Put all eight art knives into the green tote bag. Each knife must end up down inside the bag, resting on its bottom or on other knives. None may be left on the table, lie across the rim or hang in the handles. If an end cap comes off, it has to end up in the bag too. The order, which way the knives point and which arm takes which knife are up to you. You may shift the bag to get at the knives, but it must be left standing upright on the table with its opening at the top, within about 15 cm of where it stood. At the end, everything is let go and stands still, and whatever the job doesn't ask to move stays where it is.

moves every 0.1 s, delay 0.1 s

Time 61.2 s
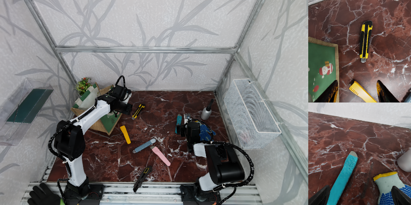C551 R553714378500547588599490505096 L457699396518587545594499465059

L520543520503507499500
L517539518503506499500
L515533517503505499500
L513526517504504499500
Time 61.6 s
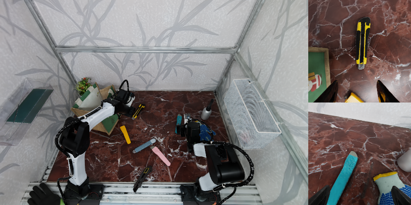C551 R553714378500547588599490505096 L460710398520588544592498462059

L512523518504503499500
L511523516504503499500
L510521514503503499500
L509518513503503499500
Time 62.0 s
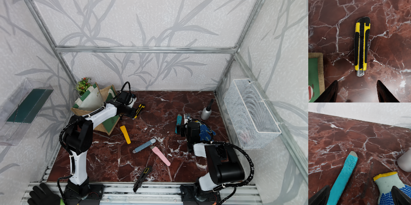C551 R553714378500547588599490505096 L462715401521587545592498460059

L509518512503503499500
L508518511502502500500
L508518511502502500500
L508518510
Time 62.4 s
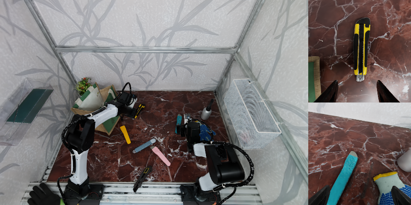C551 R553714378500547588599490505096 L463718402522587545592498460059

L507514510502502500500
L507510509503502499500
L506508509503502499500
L506507509503502499500
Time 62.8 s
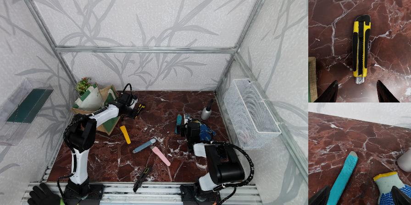C551 R553714378500547588599490505096 L463720402522587544592498460059

L505508508502502500500
L505508507
L505508506
L504503505
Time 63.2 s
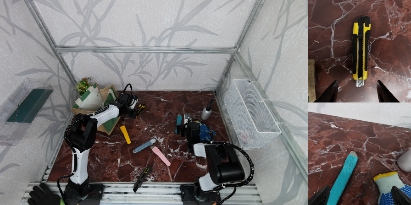C551 R553714378500547588599490505096 L464722403522587545591498459059

L503499504
L502496504
L501496503
L501497502
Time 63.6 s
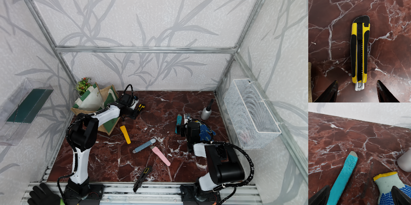C551 R553714378500547588599490505096 L465723404522586545591499458059

L501498501
hold
hold
hold
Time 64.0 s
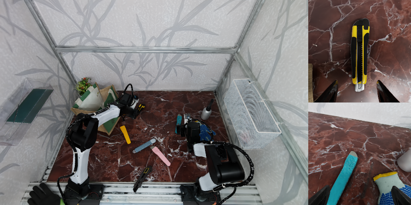C551 R553714378500547588599490505096 L465722405523586546591499458059

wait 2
L504512506500501499500
L509523512
L509529513
L507528509
L504517505
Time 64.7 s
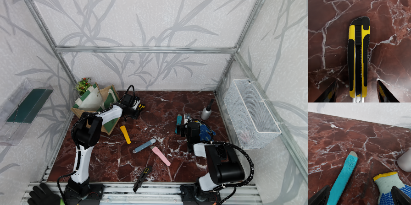C551 R553714378500547588599490505096 L467729407523587545590498457059

L502507505
L501502504502501499480
L500502502501501499480
L499503500500501500489
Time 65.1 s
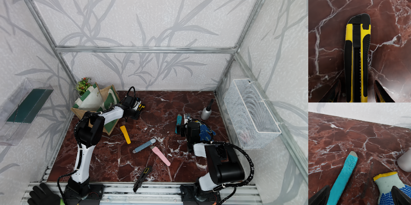C551 R553714378500547588599490505096 L468732408524586546590498457045

L499503500
L499503500
L498504500
L499503500500500500483
L499502500500500500483
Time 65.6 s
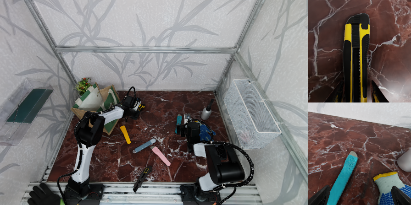C551 R553714378500547588599490505096 L468732408524586545590498456036

L499502499500500500491
L499502499500500500491
L499502499500500500491
L500488499
L499474498
L498454497
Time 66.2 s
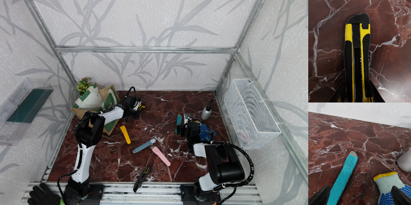C551 R553714378500547588599490505096 L468732408524586545590498456033

L497433497501500499490
L494414497503501498490
L497421500506501497490
L494417501508501497490
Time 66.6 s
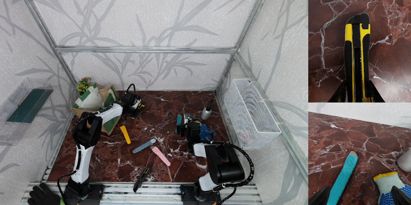C551 R553714378500547588599490505096 L468723407524587543589497455033

L488421498507501497490
L483418495506501497490
L485430496505501497490
L482424495507501497490
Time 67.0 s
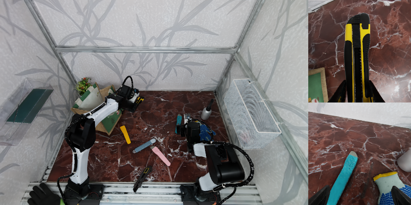C551 R553714378500547588599490505096 L466706407526585546589497454033

L480422492507502497490
L472418488506503496490
L477430490506502496490
L473429488506502496490
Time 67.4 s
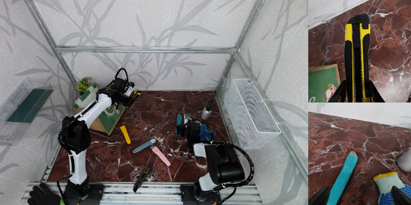C551 R553714378500547588599490505096 L461690407529583548588497452033

L468433484504502496490
L460431480502503495490
L454435479502502495490
L455441476501501496490
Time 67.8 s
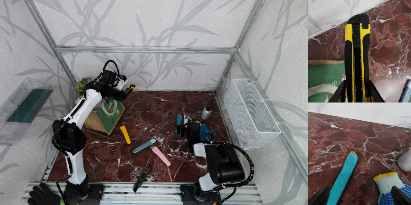C551 R553714378500547588599490505096 L450677406532582548588494452033

L464451475500502496490
L479463477500503497490
L483470478500503497490
L484475480499502498490
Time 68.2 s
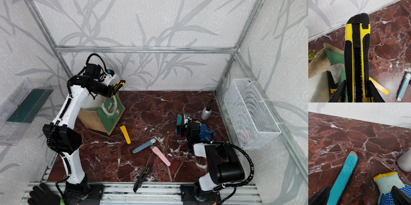C551 R553714378500547588599490505096 L439667403533582547588492453033

L482473482
L482472485502501498490
L485477487
L489479487501501498490
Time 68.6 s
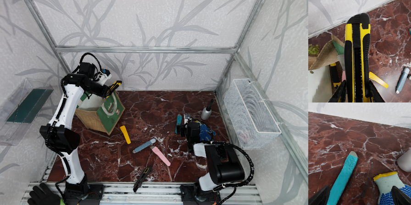C551 R553714378500547588599490505096 L433665401534583545588490453033

L491479488502501497490
L492480489502501497490
L491482490
L492482490501500498490
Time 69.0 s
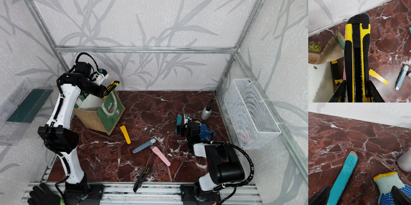C551 R553714378500547588599490505096 L430664399535583544587488453033

L495481491
L498484492
L499488493
L499490494
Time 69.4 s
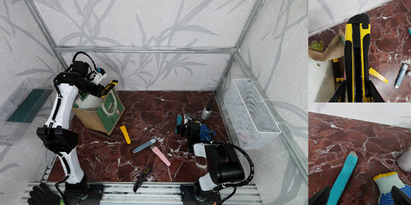C551 R553714378500547588599490505096 L429662398535583544587488453033

L499489495
L499489495
L499489496
L500492497
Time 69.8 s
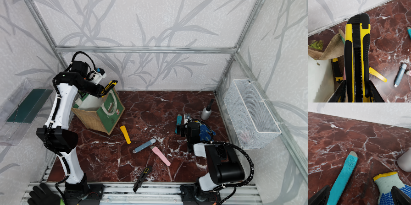C551 R553714378500547588599490505096 L428661398535583544587488453033

L500493497
L500495498
L500495498
L500495499
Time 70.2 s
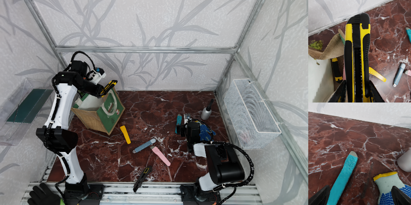C551 R553714378500547588599490505096 L428661397536582544587487453033

L500495499
L500495499
L500495499
L500496499
L500497499
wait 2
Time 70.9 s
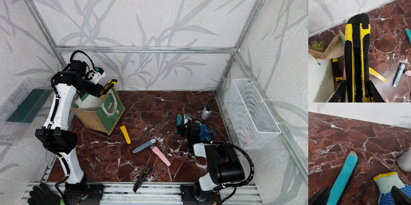C551 R553714378500547588599490505096 L428659397536582545587487453033

L500502501
L500502501
L500502501
L500502501
L500502501
L500502501
L500502501
L485502499500505505490
L470503497500509510490
L472504497500508509490
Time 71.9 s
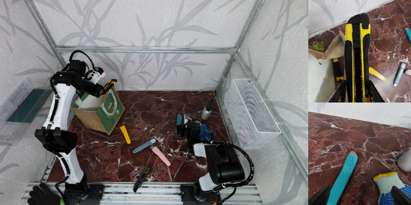C551 R553714378500547588599490505096 L427657397536582546586490451033

L467514496497511511490
L467523493494514514490
L469522494494514513490
L465529491492514515490
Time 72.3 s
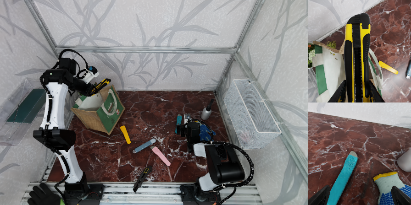C551 R553714378500547588599490505096 L416656396531583546582501443033

L465535487490515516490
L471535488490513514490
L479546491486512513490
L486555493482511512490
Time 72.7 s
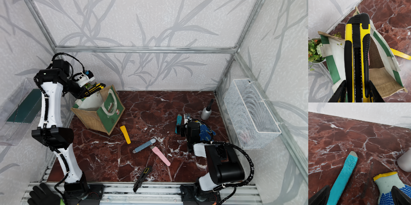C551 R553714378500547588599490505096 L406660393524588540574510434033

L491554495482509511490
L496558498481507508490
L501560500480505507490
L505555501482504505490
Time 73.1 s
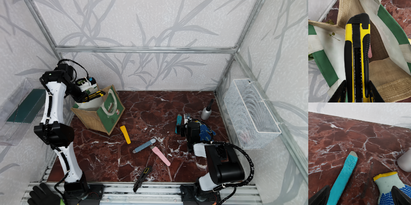C551 R553714378500547588599490505096 L403672393518594528568508427033

L508557501481501502490
L508558500481499500490
L506551499483498499490
L509554498484496497490
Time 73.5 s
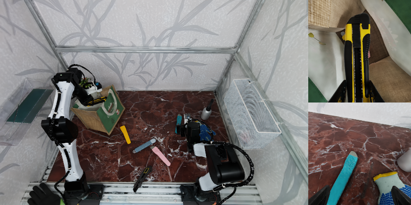C551 R553714378500547588599490505096 L405685395517597516566501425033

L512556497485494495490
L512549496488494494490
L517548497491492493490
L519545497494490493490
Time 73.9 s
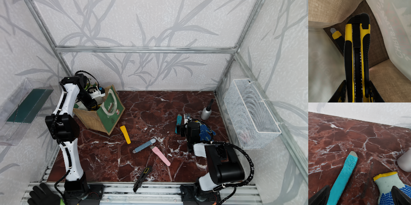C551 R553714378500547588599490505096 L406697395520598507569492428033

L521541496495490493490
L519526497499489494490
L516512501503488495490
L513506500503489496490
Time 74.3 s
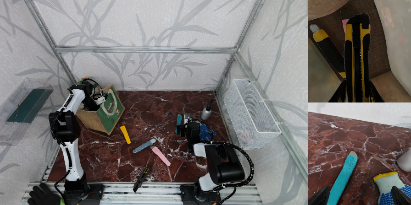C551 R553714378500547588599490505096 L411712393524597503574484435033

L512506500502490497490
L511508498500492497490
L511510495498493497490
L510509493498494497490
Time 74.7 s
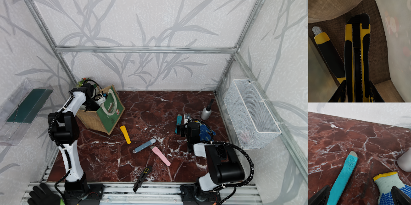C551 R553714378500547588599490505096 L413714395525596509580485441033

L509508493498494497490
L509507492498494497490
L508504493498495498490
L507503493497496498514
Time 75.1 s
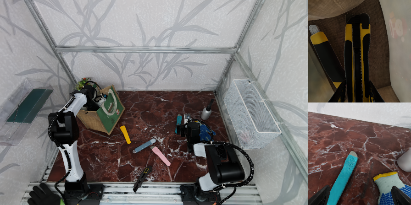C551 R553714378500547588599490505096 L413717395525596511582485445033

L507501492497498498512
L506501491497499499509
L506501490496499499500
L505502490496499499500
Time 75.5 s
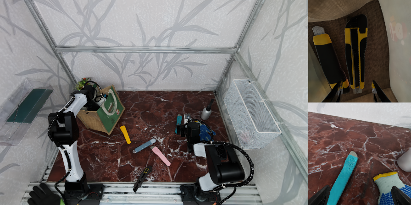C551 R553714378500547588599490505096 L414717395526596513583485447044

L505503490496499499500
L503504492496499499500
L501503495
L500501497
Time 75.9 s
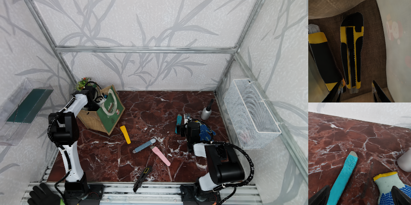C551 R553714378500547588599490505096 L415717394526596511584483448044

L500501498
hold
hold
hold
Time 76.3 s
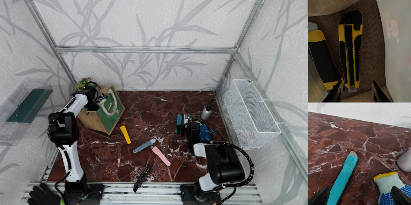C551 R553714378500547588599490505096 L415717393527596510584482448044

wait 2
L499486507507503498500
L498472513513505496500
L497456518518507494500
L495444521521508493500
